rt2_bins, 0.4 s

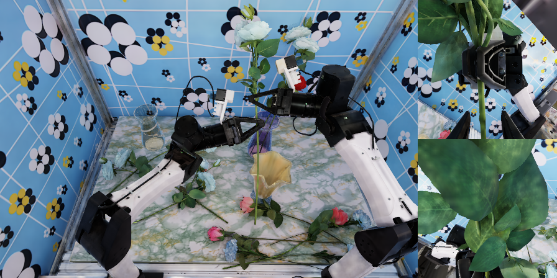R 366 -48 480, 23 97 -6, 71 -21 -67, 3. L 320 -61 438, 12 -95 28, -74 10 66, 35. Camera -114 67 888, 64 0 -77, 1 -100 0

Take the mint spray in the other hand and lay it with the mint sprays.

0 128 128 128 128 128 128 255 128 129 128 128 128 128 156
